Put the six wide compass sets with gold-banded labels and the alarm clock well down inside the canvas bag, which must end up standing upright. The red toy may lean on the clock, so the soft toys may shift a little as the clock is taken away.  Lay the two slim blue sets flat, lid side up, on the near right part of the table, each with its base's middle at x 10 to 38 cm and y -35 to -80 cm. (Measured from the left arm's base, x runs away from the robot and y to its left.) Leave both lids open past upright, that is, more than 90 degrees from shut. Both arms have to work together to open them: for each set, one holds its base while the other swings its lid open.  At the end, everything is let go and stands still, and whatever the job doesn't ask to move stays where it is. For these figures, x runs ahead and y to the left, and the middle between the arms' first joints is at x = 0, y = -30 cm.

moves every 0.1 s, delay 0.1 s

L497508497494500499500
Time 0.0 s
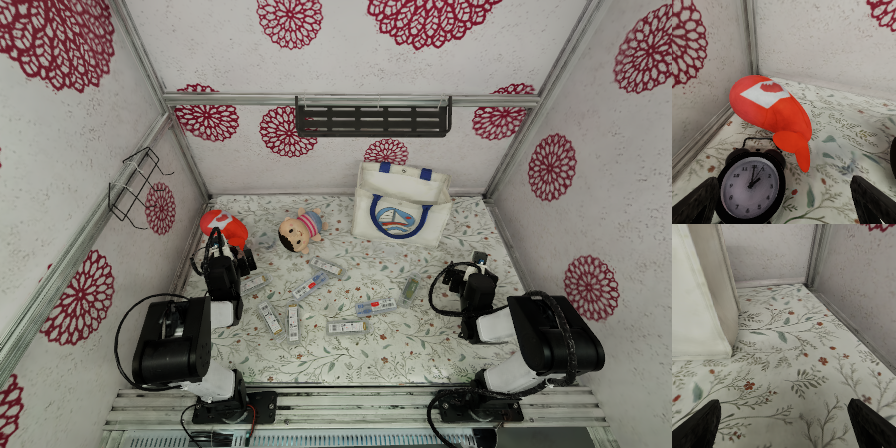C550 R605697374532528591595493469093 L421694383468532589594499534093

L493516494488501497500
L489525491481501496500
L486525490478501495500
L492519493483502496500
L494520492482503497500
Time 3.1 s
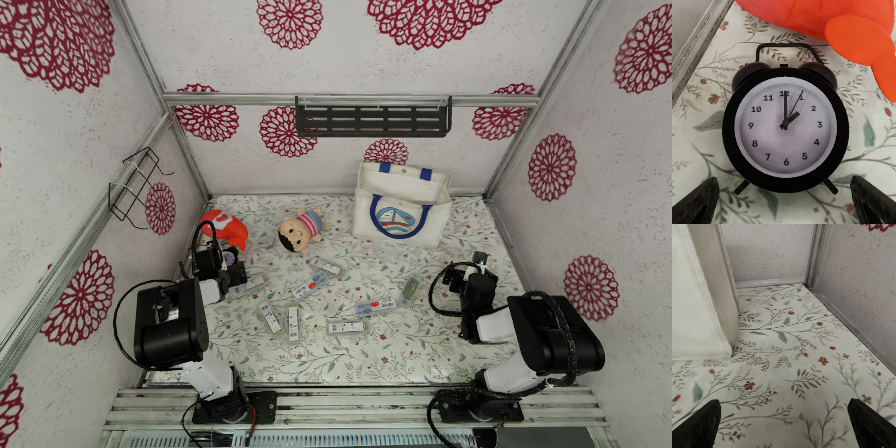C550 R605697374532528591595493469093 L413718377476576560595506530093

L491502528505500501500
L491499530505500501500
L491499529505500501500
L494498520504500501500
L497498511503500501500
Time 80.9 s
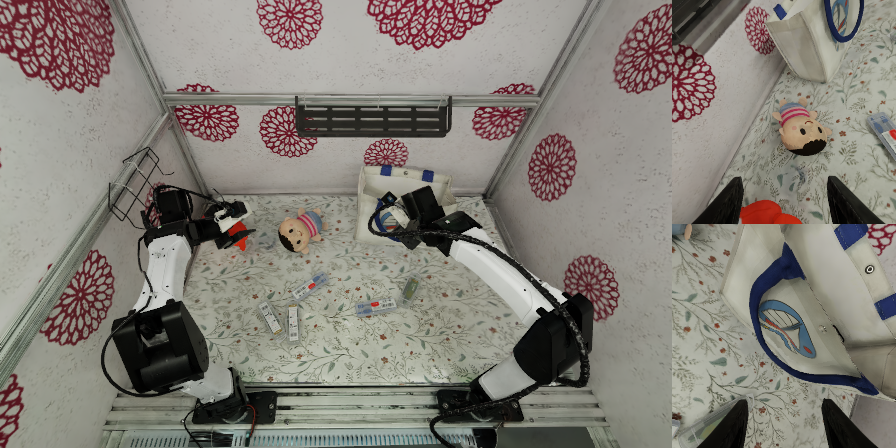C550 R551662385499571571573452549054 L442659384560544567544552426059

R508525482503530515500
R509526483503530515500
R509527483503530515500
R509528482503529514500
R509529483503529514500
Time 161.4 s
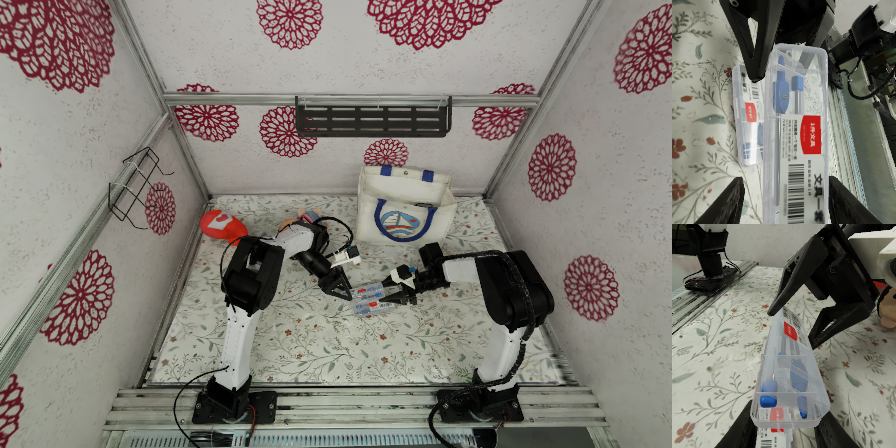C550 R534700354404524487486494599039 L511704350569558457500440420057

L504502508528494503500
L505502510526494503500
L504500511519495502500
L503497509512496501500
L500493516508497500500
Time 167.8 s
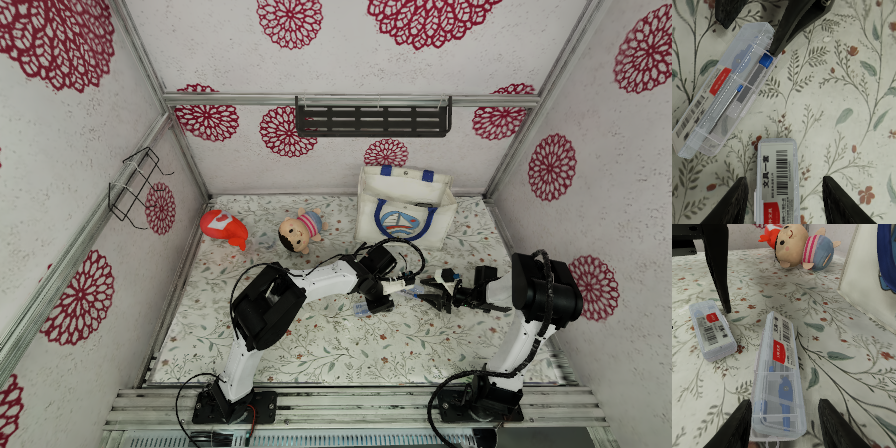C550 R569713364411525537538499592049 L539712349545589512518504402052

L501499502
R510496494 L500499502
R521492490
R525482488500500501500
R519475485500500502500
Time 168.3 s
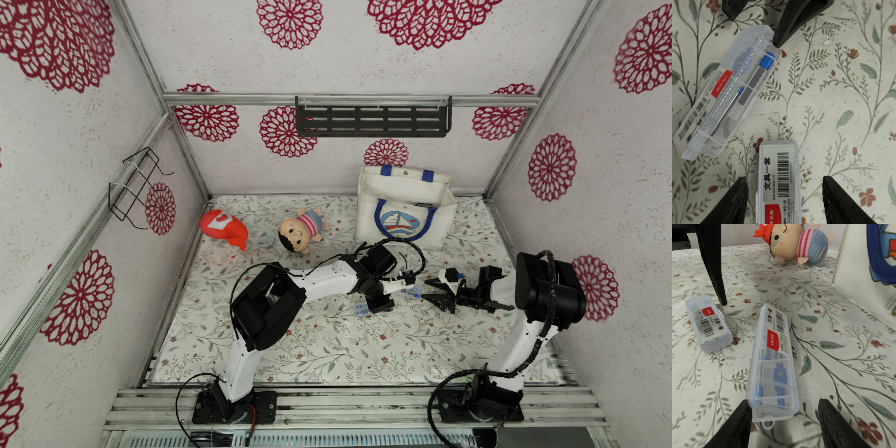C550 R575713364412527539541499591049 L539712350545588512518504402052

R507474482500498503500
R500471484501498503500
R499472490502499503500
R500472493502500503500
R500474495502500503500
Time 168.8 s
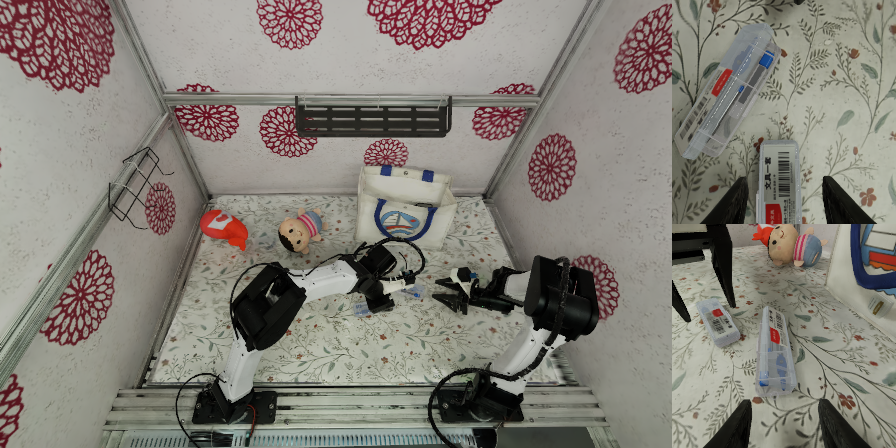C550 R579707361413528540542500591049 L539712350545588512518504402052

R500477496502500503500
R500478497502500503500
R500479497503500503500
R500478497503501502500
R500479498503500502500
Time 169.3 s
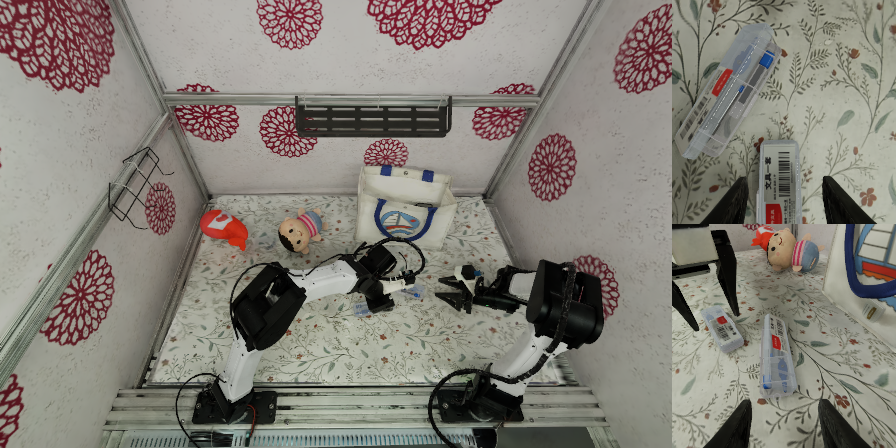C550 R581703360413528541543501590049 L539712350545588512518504402052

R499482498503500502500
R498486497502500503500
R498488498502500503500
R498488498502500503500
R497488498503499503500
R497488498503499503500
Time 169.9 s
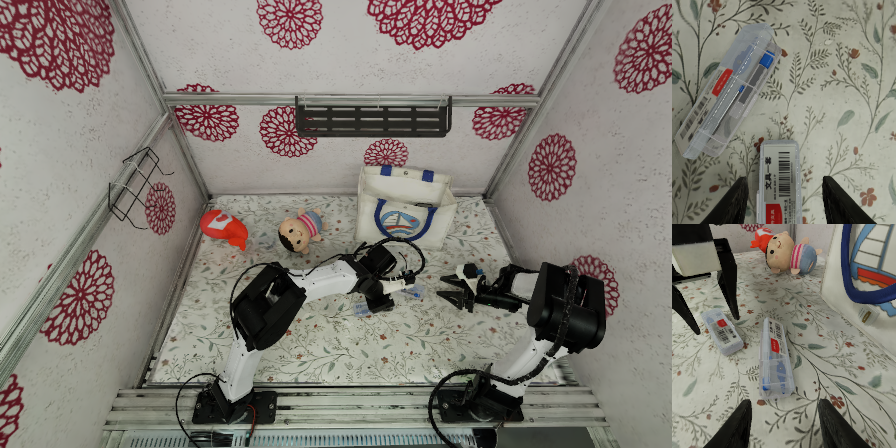C550 R581701360414528542544500590049 L539712350545588512518504402052

R498489498502499503500
R498491499
R499495500
R500497500
R500499501
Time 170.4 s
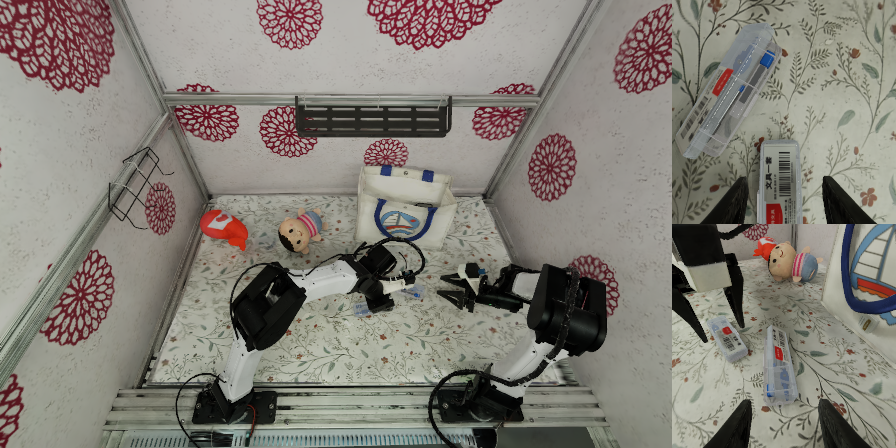C550 R580698359413525542543500590049 L539712350545588512518504402052

hold
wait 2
L498504501
L496509502
L496509502
L495513500500499501500
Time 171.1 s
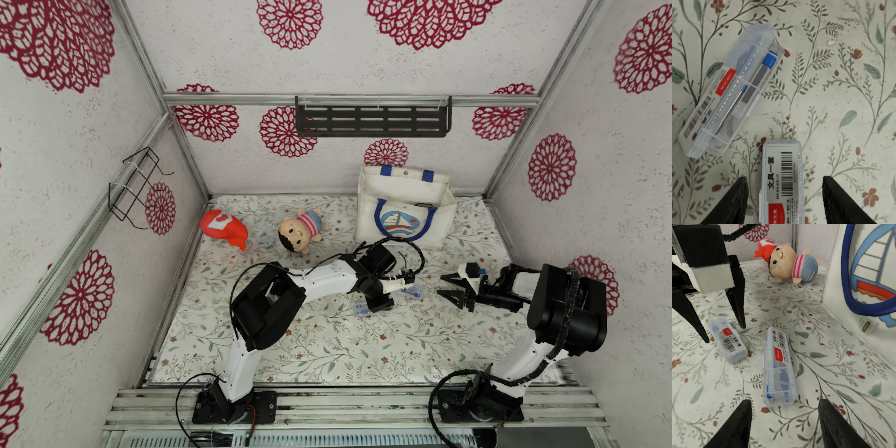C550 R580698359413525542543500590049 L539712351546588513519505402052

L495517498
L495519497
L496520497
L496518497
L497517497
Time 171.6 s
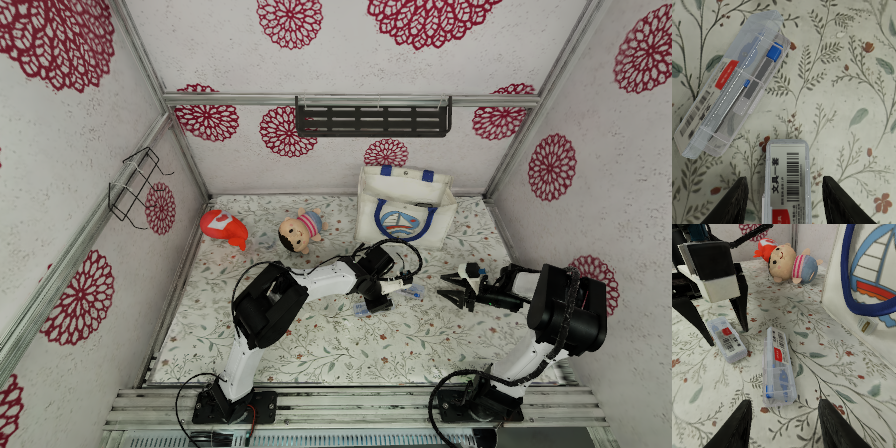C550 R581698359413525542543499590049 L538715351545588514520505402052

L497516497
L497513497
L497511497
L497509497
L497508497
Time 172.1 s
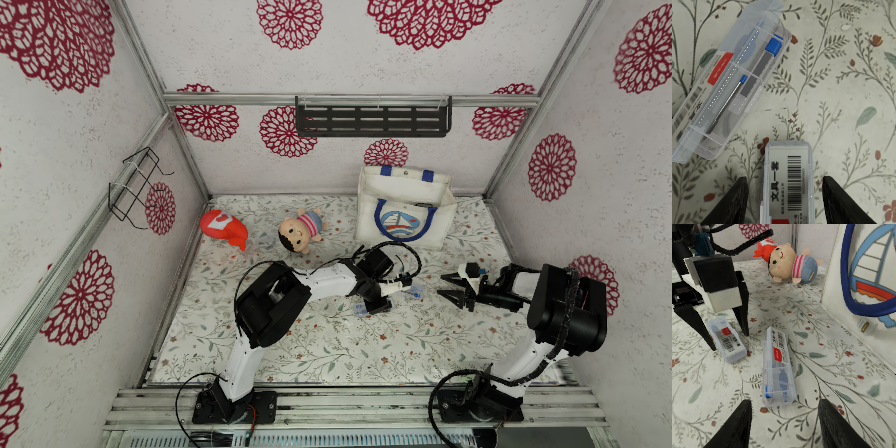C550 R581698359413525542543499590049 L538717351545588514520505402052

L496509497
L496509496
L496508497
L498505498
hold
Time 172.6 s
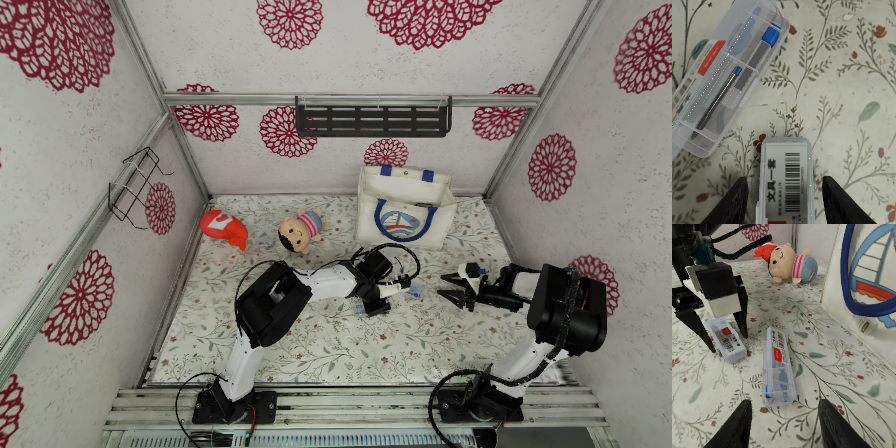C550 R581698359413525542543499590049 L537719351544589513520505402052

hold
hold
L500499499500500500460
L499500499500500500460
L499500499500500500465
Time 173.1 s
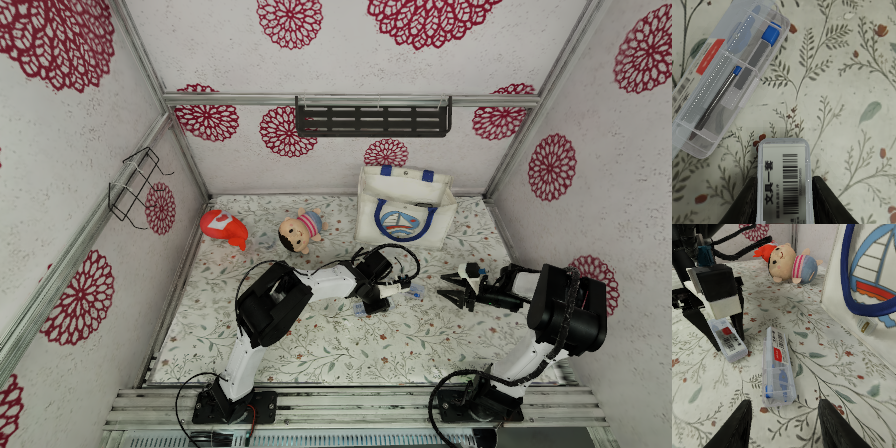C550 R581698359413525542543499590049 L537720351545589513520505402037

L500499499500500500465
L500499499500500500465
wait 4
R494503494498503495500 L499488499
R489506489496506491500 L499476499
R480509482494510486500 L494469503498496500490
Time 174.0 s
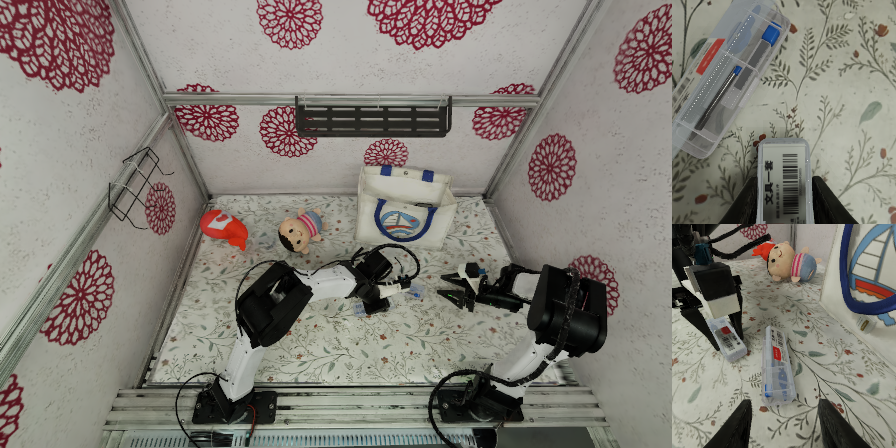C550 R580698358414527543544500590049 L537720351544589513520505402037

R475510484493514483500 L490461506497491500490
R473513488494519484500 L487460514497483498490
R473513493494524485500 L484461519497477497490
R474510498496528488500 L485467519496474497490
R474506502498531490500 L485472516495473498490
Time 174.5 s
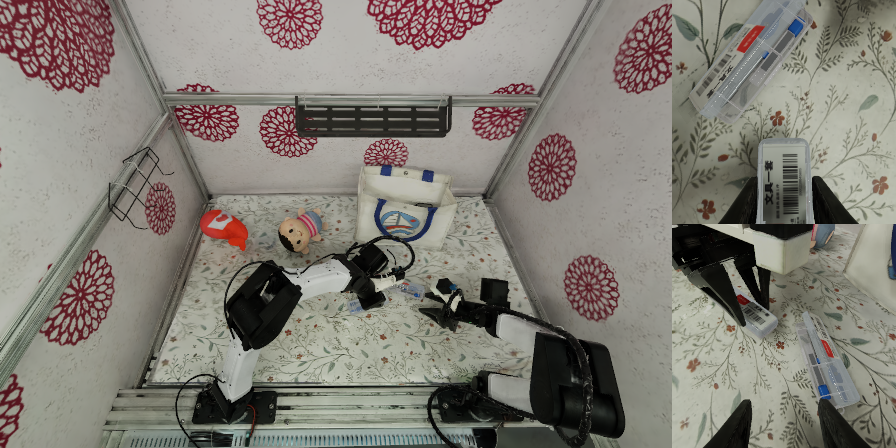C550 R564702346425547547552498585049 L532713352540590515533501406037

R487502509500528494500 L490478511496479498490
R488501510501531497500 L492478509496479498490
R487501509501533498500 L493476509497478497490
R483500503503528499500 L495475509498480497490
R484496505505530501500 L492476511498479496490
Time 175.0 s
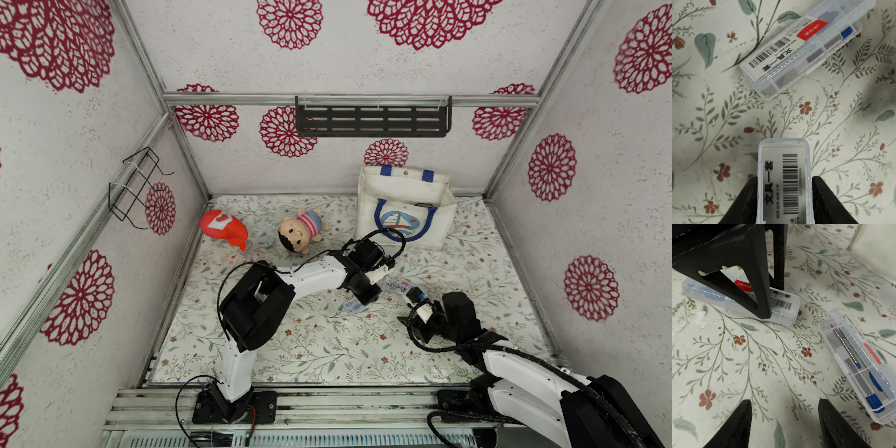C550 R549706341442557557567495574049 L528711355535592518555495417037

R485494507506534502500 L490478513497478496490
R485493506506530502500 L490479513498479497490
R482487507510531503500 L486481514498478498490
R478480509513534505500 L484482514498477498490
R479481506513529505500 L486482513498480497490
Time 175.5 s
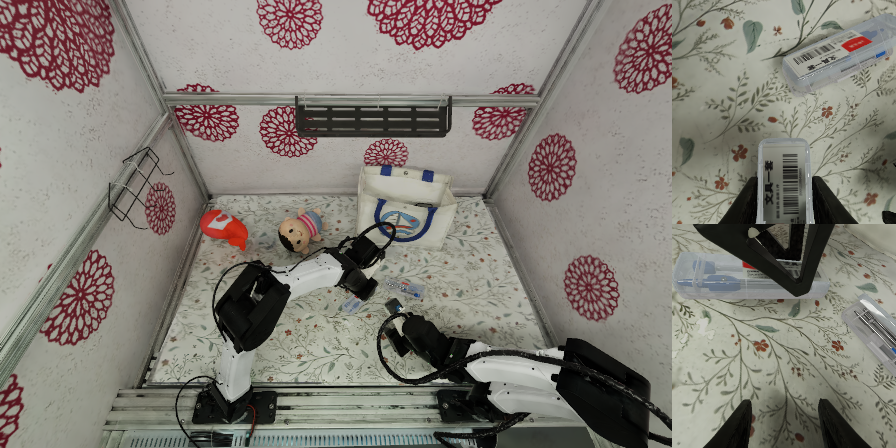C550 R539710335461561569582489557049 L524710357531593521573491432037

R479483505514530505500 L483481515498477497490
R482486504516531503500 L480482515498475497490
R488489504514525502500 L484483511499480498490
R486488504515524502500 L483482511499478498490
R487486506517526501500 L482482512498476498490
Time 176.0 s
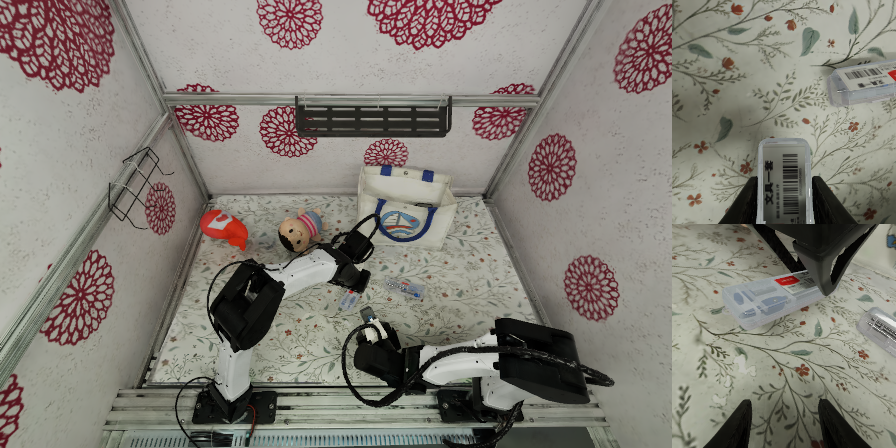C550 R524707332479553582593484534049 L519709362526594524587488452037

R476486508519527499500 L480483512498475498490
R476486508519525498500 L481482513499476498490
R493487509517520497500 L486481511500481498490
R502487512517518496500 L493481508501487498490
R505488512516515494500 L497481506502492498490
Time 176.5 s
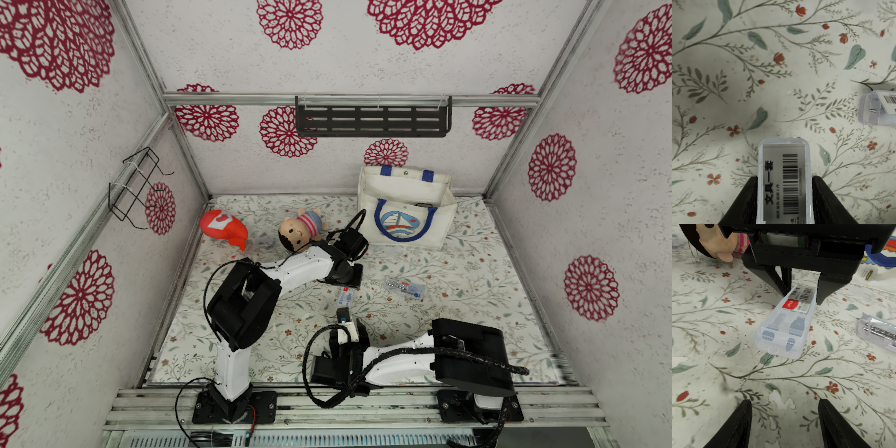C550 R511705334502541591598482506049 L513709364519595525596487475037

R500489513515513494500 L499480506503495498490
R500490511514511494500 L500480507504497498490
R505491508512507494500 L500480507504497498490
R507492509512506494500 L501481507504498498490
R508492510511505494500 L501486506503498498490
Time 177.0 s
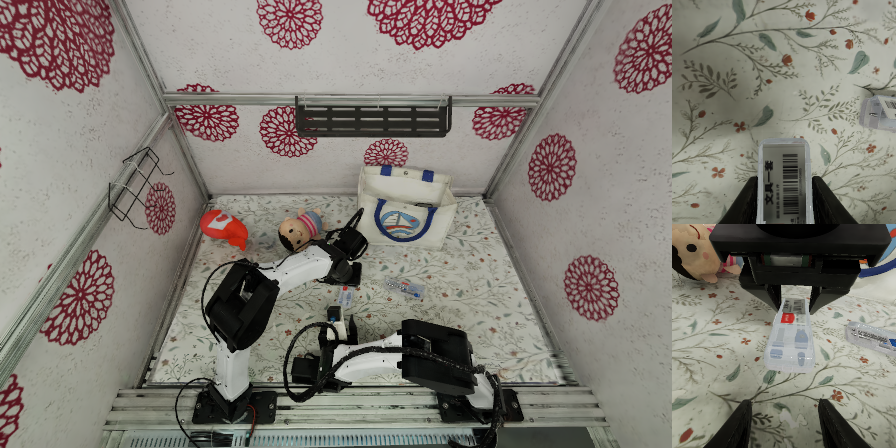C550 R507704336515532593598482491049 L513706365519595527597487479037

R503493512511505494500 L500494503
R502493514511504494500
R503493514512504494500 L499503499
R504494511511503494500 L500503499
R504494508509502494500 L500503499
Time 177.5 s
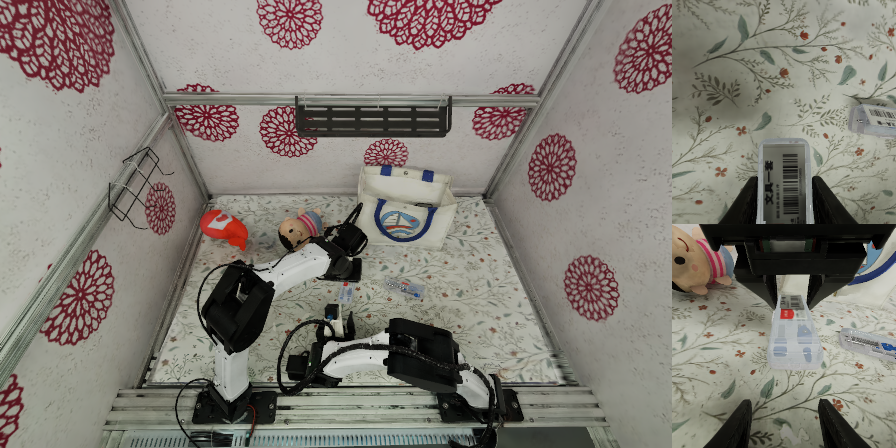C550 R506703339522526594597481483049 L513703366520594529597486480037

R505495505507500494500 L500503500
R505494505506499494500 L500503500
R504495505506499495500 L500502500
R504495505506499495500 L500502500
R504497504505499495500 L500502499
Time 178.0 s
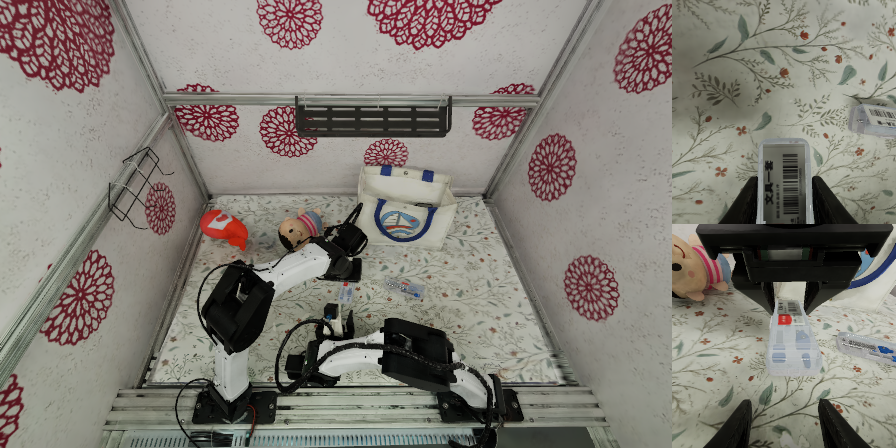C550 R507702340523523594596481481049 L513703366520594529597486480037

R503499503504499496500 L500502500
R502501501502499497500 L500502500
R502502500 L500502499
L500502500
L500502500
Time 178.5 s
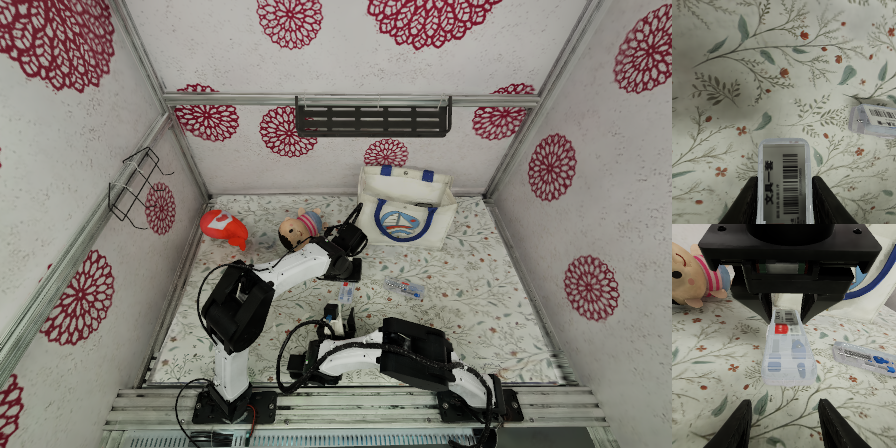C550 R507701341523518596596478481049 L513703366520594529597486480037

L500502499
L500502500
R501500505 L500502500
R502499509501500501500 L500502500
R503497512
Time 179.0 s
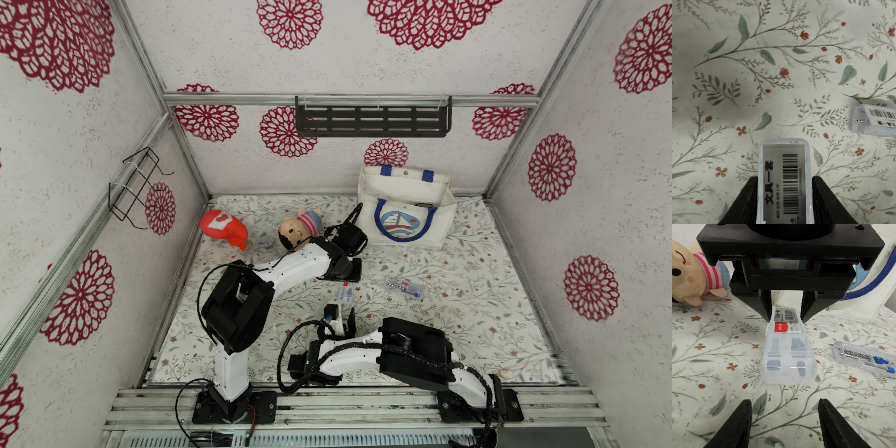C550 R508702341523518596595476481049 L513703366520594529597486480037

R499492509502500504500 L500502499
R496489508502499505500
R494486507502499506500
R495485509502499506500
R495485510502500506500
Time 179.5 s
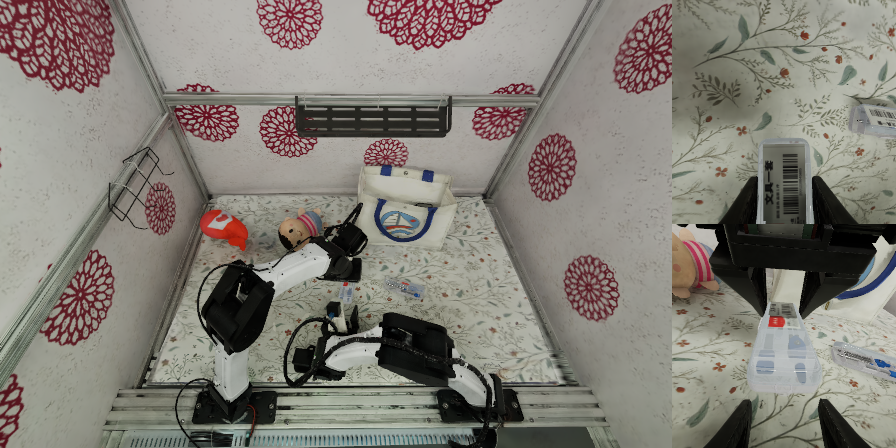C550 R510706345524517595594473481049 L513703366520594529597486481037

R495484509502500506500
R494484506502499506500
R494484503502499506500
R494484502502499507500
R493483501502499507500
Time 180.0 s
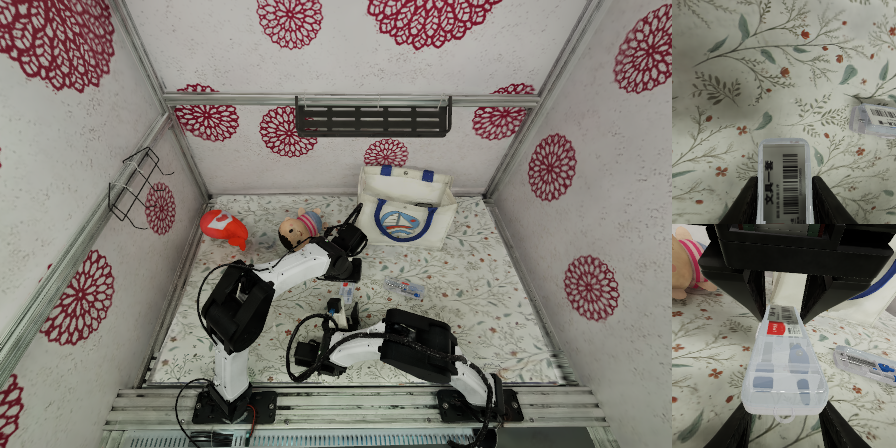C550 R510706347524517596594473481049 L513703366519594529597486481036

R495483501502500507500
R495483501502500506500
R496485501501500506500
R497490501501500504500
R498496501
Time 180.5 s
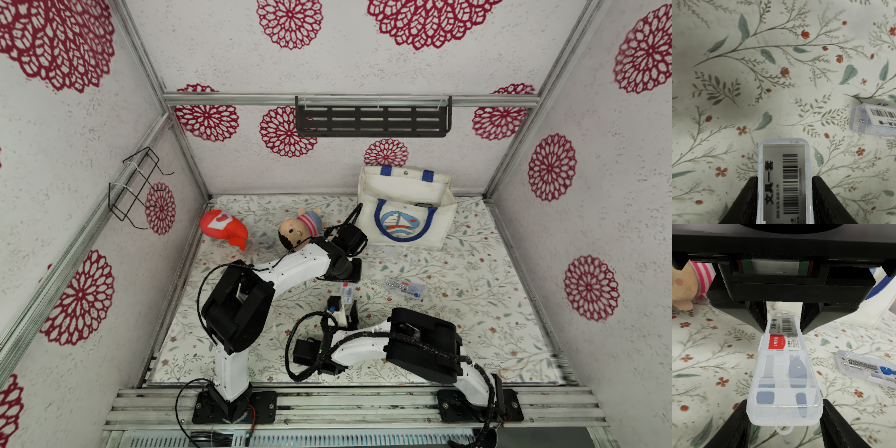C550 R509702347523517596596478481049 L513703366520594529597486481036

hold
R499502500
hold
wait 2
R499502500
R500502500
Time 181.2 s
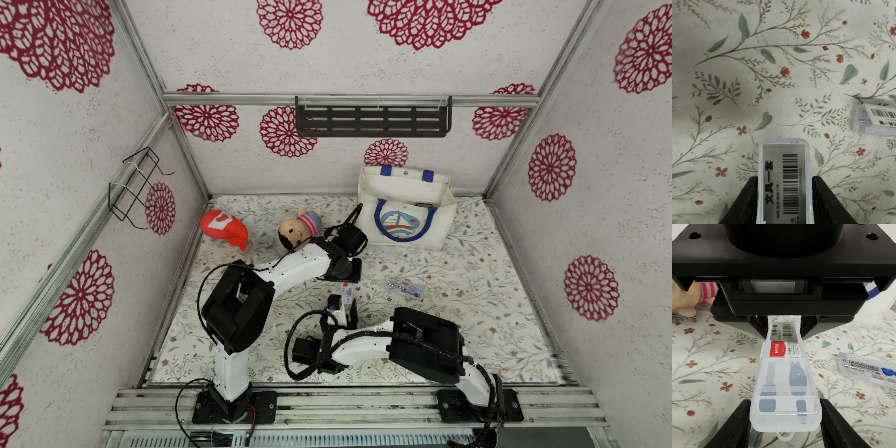C550 R509701347523517596596480481049 L513703366520594529597486481036

R500503500
R501503500
R501503500
R501504499
R501505498
R501505498
R501505499
R500505499
R500505499
R500505499
R500504499
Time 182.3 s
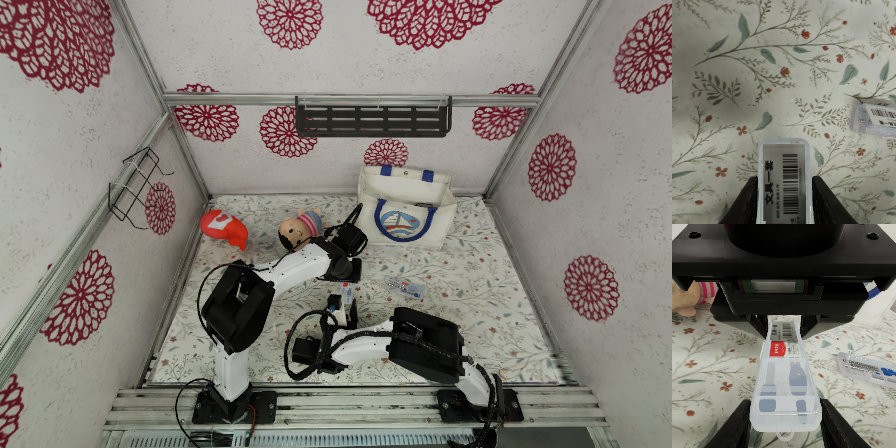C550 R509701347523517596596479481049 L513703366520594529597486481036

R500502499
hold
R500500499500500500460
R500500499500500500460
R500500499500500499462
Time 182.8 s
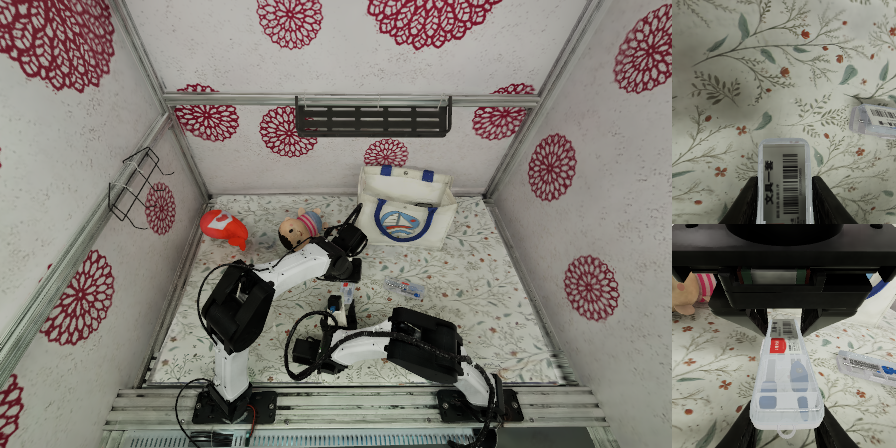C550 R509702347523517596596479480039 L513703366520594529597485481036

R500500500500500499462
R500500500500500499462
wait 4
L500500500500501502490
L500499500501501504490
L500499500501501507490
L499498501502501509490
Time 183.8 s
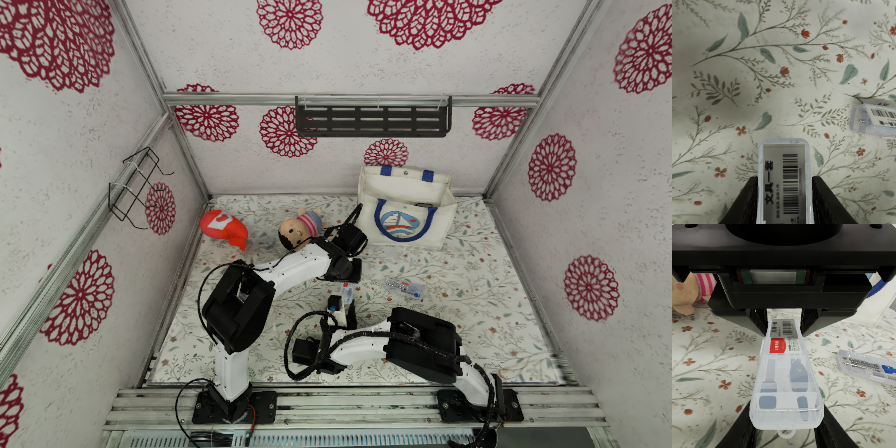C550 R509702347523517596596479480039 L513704366519594529597486481036

L499496502502501511490
L499496502503502512490
L499495502503502513490
L498495501504502513490
L498495501504502514490
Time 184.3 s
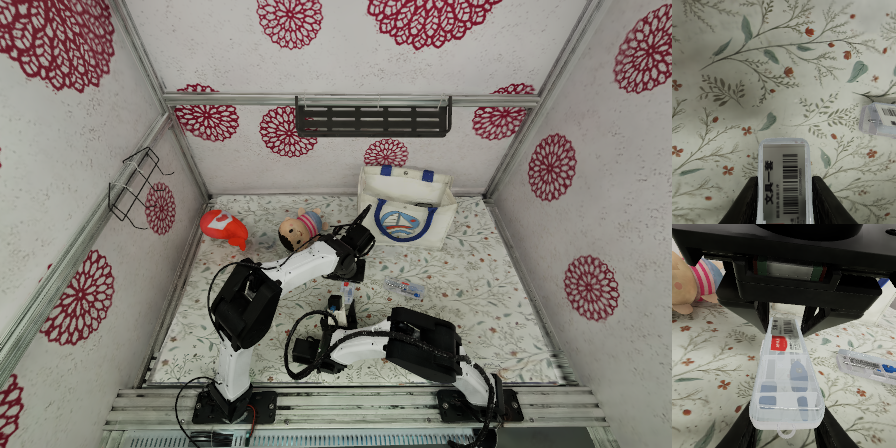C550 R510703348524517596596480480039 L513704366510595530598497478036

L498495501504502515490
L499495501505502516490
L498495501505502517490
L498495501505502517490
L498495501505502517490
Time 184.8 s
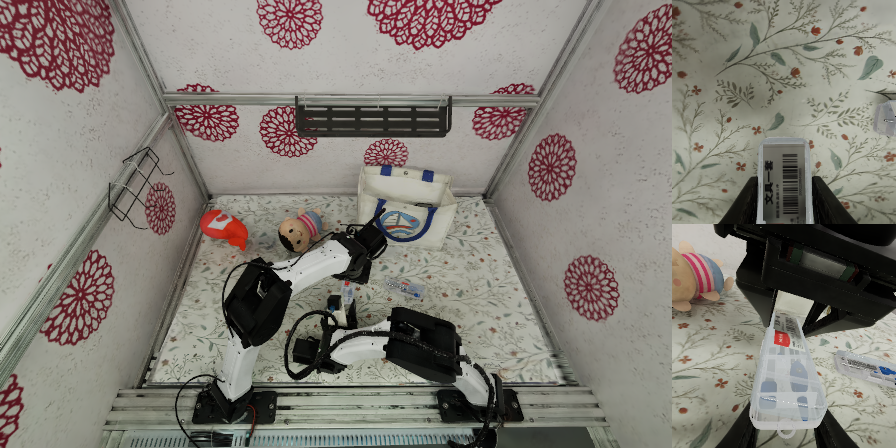C550 R510703348524517596595476480039 L514703367495594533596513476036

R499498500501500504490 L499496501505503518490
R498498500501500504490 L499496501505503518490
R499498500501500504490 L499496501505503518490
R499499500501500504490 L499496501504503518490
R499498500501500504490 L499496501504503518490
